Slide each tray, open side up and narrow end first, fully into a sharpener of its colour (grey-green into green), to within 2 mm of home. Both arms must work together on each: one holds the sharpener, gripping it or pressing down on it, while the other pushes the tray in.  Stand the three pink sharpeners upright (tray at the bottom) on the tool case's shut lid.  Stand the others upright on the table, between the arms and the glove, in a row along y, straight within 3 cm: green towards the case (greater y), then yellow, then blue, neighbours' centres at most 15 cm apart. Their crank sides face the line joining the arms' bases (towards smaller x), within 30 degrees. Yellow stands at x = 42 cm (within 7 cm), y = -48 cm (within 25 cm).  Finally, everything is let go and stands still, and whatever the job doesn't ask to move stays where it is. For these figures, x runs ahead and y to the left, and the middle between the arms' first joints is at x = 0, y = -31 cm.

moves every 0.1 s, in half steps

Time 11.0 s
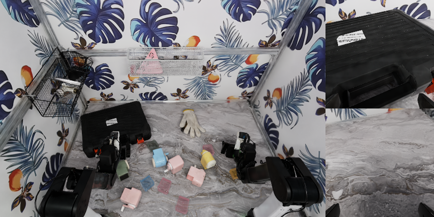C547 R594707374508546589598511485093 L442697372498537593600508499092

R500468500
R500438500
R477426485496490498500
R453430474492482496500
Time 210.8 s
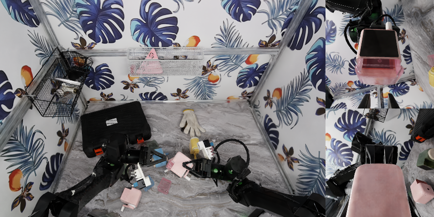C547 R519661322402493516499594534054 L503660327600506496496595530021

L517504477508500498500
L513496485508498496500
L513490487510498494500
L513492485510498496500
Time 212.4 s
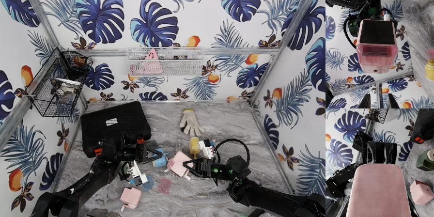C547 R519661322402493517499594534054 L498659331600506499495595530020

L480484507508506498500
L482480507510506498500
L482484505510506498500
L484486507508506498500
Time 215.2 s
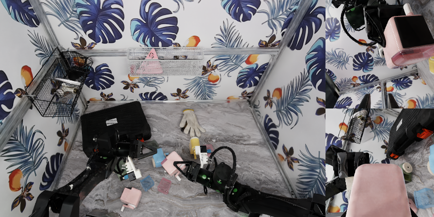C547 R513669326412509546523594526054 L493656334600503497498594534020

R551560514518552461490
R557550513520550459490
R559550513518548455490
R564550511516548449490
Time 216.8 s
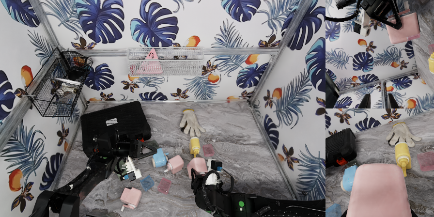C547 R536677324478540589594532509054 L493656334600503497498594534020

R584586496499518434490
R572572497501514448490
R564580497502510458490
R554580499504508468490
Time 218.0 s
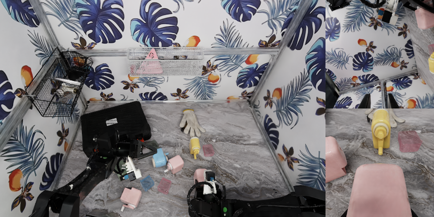C547 R544702322494547588600505504054 L493656334600503497498594534020

R534524504507506486490
R536526504507506484490
R538526504507506484490
R538520504507506484490
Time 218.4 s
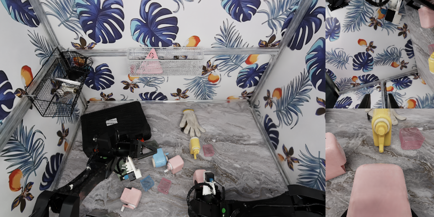C547 R544705322493547588600506504054 L493656334600503497498594534020

R538514504507506484490
R538510504507508482490
R540510504507508482490
R542510502507508482490
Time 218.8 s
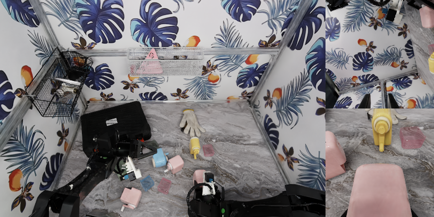C547 R544705322494547588600506504054 L493656334600503497498594534020

R540508504507506484490
R538508502505506484490
R528506501503504488490
R514500501502502492490
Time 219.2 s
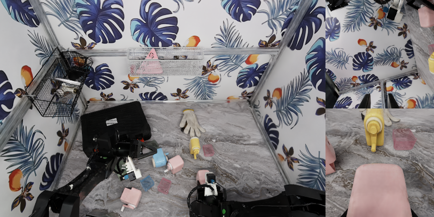C547 R548706322498545589600500503054 L493656334600503497498594534020

R508500500
R504502500
hold
hold
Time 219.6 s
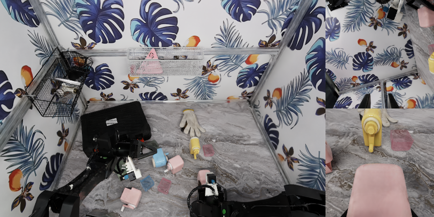C547 R549706322499544590600498502054 L493656334600503497498594534020

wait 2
R498504500
R498510500
R498512500
R496512500
R496510500
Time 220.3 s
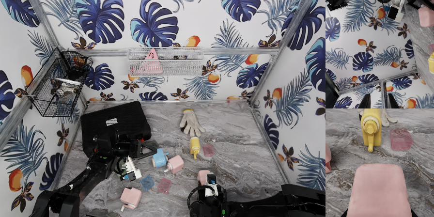C547 R549707323499543590600498502054 L493656334600503497498594534020

R496510498
R498508498
R498508498
R498508498
R498508498
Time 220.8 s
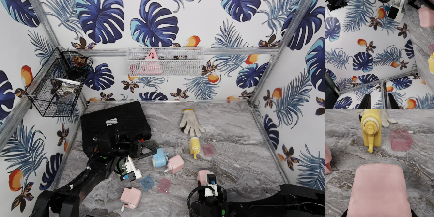C547 R549707323499543590600499501054 L493656334600503497498594534020

R498508498
R498508498
R498508496
R498508496
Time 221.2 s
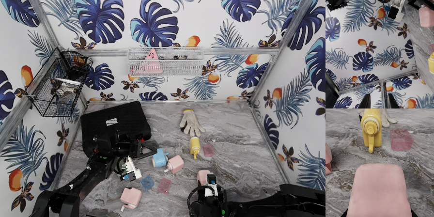C547 R548707323499543591600499501054 L493656334600503497498594534020

R498508496
R498508496
R500508496
R500508496
R498504498 L512490497488490491500
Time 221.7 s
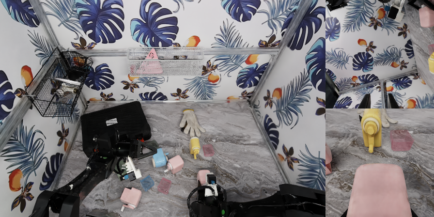C547 R548707323499542591600499501054 L493656334600503497498594533020

R498500500 L524480491477482485500
R498496502496500498508 L535472488471474479511
R496494502 L538454492471468473511
R496494502496498500514 L534444498473462471513
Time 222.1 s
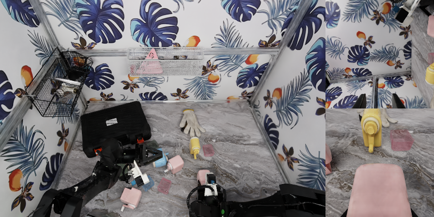C547 R548707323499544590600499501056 L500657330600498506501599515032

R496494500496498500496 L530442499471458469508
R496488502 L526446503469456468511
R496478506506502504500 L524456507467454468507
R496476508506502504525 L521462511465454468511
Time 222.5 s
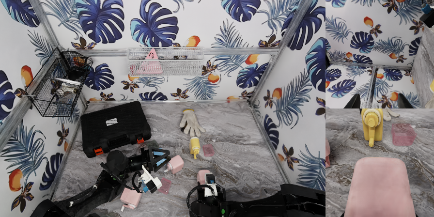C547 R548709322499547588600497503059 L507651327597489522512599500046

R496474508508502504525 L521468513463452468507
R496474508508502504516 L517472515463452468510
R494474508508502504500 L515476517463450470507
R495456484508502504500 L509478520463450470509
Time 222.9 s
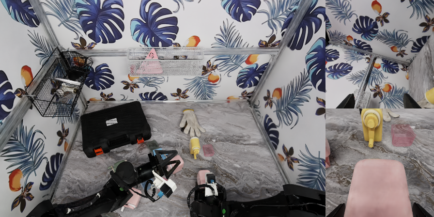C547 R549708322499547588600497503079 L514650324592484537522596486058

R494436462508502504500 L507480520465450470506
R496434462508504506500 L497478524473458475500
R528428493510508502500 L497480524475460475506
R561426521512512499500 L501474520475460473505
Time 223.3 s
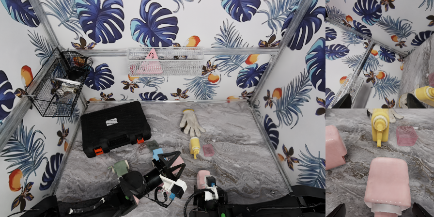C547 R547701317496549587600501505079 L518652324582486556533591474067

R557428529512508499500 L503468516479464473500
R554438541512504495500 L503460512481468471505
R554452553511500486500 L499460514481466471505
R555456563509498488500 L503460512481466471500
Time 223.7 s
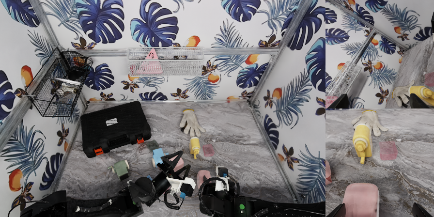C547 R557692324501547588600503498079 L522651323573488568543585469073

R543452564506494492500 L508464506479468471500
R531450566506488492500 L506468506479468471500
R525450565506486492500 L504470508477468471500
R523450565506484494500 L506474506477468471506
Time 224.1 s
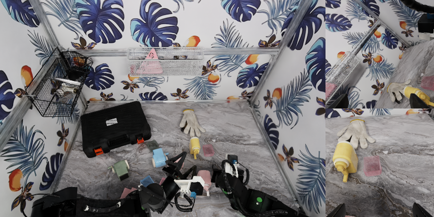C547 R567687334505547588600501494079 L526650322563490577554577466074

R521446567508482496500 L508476504475470471506
R519438569510482500500 L508478502475470473500
R517424573514482503500 L508482502475470473500
R514414579516482505500 L508484502475470473500
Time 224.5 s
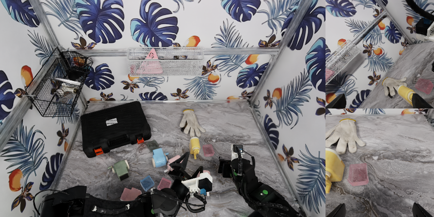C547 R576685342506551586600498495079 L530649321552494585566567465078

R514410581518482505500 L510488500475470475500
R501424560520484505500 L514496497471468475500
R486434537522484505500 L518504495467466472500
R479446521522486503500 L522522493465464470500
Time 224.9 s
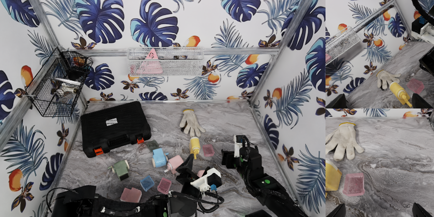C547 R579682349501553585600499499079 L535648319540501592577553466078

R487444517522492503500 L522538493463462470500
R493446518522498503500 L520556491461460472500
R495446518520500503500 L518568491461460472500
R497450516518500503500 L513580489463462474500
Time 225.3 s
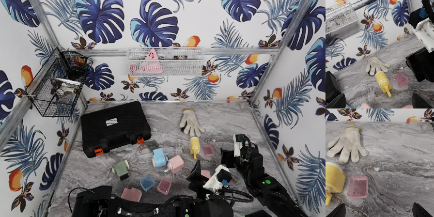C547 R577679350499550587600499502079 L543655318526516595589534470078

R499462512514502503500 L507596488465462478500
R500478506510502500500 L490578492477470487500
R502494502 L486578491479470489500
L488574491479472487500
